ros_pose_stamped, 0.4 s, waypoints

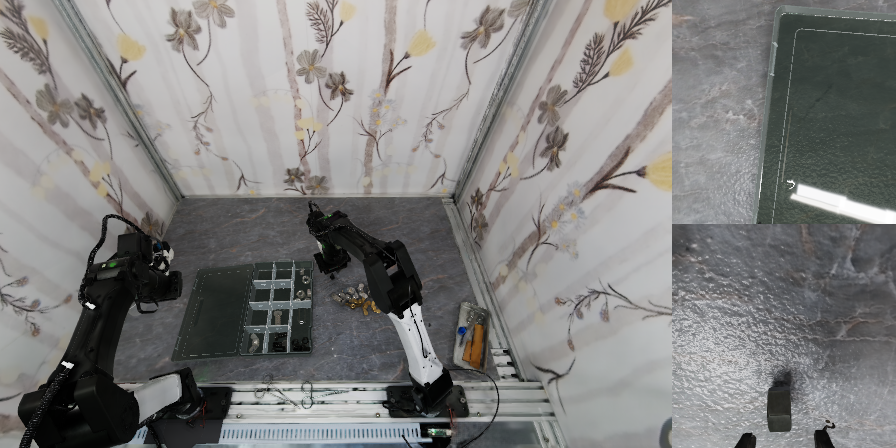R 366 -62 43, 0 -1 -100, 38 -92 1, 25. L 238 365 162, 32 5 -95, 16 -99 0, 20. Camera -130 -74 887, 64 0 -77, -1 -100 0
right_pose: {position: {x: 0.3658, y: -0.0625, z: 0.0427}, orientation: {x: 0.981, y: 0.194, z: -0.003, w: 0.003}}
right_gripper: {position: 0.0255}
left_pose: {position: {x: 0.2384, y: 0.3650, z: 0.1620}, orientation: {x: -0.983, y: -0.079, z: -0.164, w: 0.013}}
left_gripper: {position: 0.0203}

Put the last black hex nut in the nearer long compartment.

right_pose: {position: {x: 0.3630, y: -0.0618, z: 0.0155}, orientation: {x: 0.981, y: 0.193, z: -0.006, w: 0.004}}
right_gripper: {position: 0.0253}
left_pose: {position: {x: 0.2384, y: 0.3651, z: 0.1618}, orientation: {x: -0.983, y: -0.079, z: -0.164, w: 0.013}}
left_gripper: {position: 0.0199}
